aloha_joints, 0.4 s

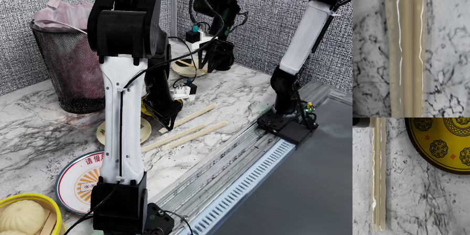R joints 8 79 58 -63 -24 -73, 232 -204 132, 6 41 -91, 99 -14 0, 34. L joints -52 114 72 -40 10 44, 212 -15 17, -3 -21 -98, -99 13 1, 14. Camera -282 464 516, 57 -60 -57, -72 -69 0
[-0.916, 1.986, 1.255, -0.698, 0.168, 0.766, 0.15, 0.139, 1.371, 1.007, -1.093, -0.426, -1.274, 0.36]

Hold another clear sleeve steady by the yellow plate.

[-0.918, 1.982, 1.260, -0.732, 0.165, 0.773, 0.36, 0.139, 1.371, 1.007, -1.093, -0.426, -1.274, 0.36]
